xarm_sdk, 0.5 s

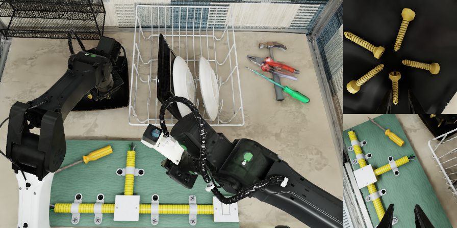R 202 -21 214, 26 50 -83, 89 -46 -1, 30. L 494 173 31, 27 8 -96, 57 -82 9, 22. Camera 14 -6 881, 42 -3 -91, -3 -100 2
right.set_servo_cartesian([202.3, -21.3, 213.6, -179.6, -34.2, 62.2])
right.set_gripper_position(271)
left.set_servo_cartesian([493.6, 173.2, 31.1, 174.6, -15.1, 36.3])
left.set_gripper_position(201)

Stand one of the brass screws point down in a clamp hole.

right.set_gripper_position(264)
left.set_servo_cartesian([489.3, 174.9, 25.4, 175.2, -14.4, 35.9])
left.set_gripper_position(197)
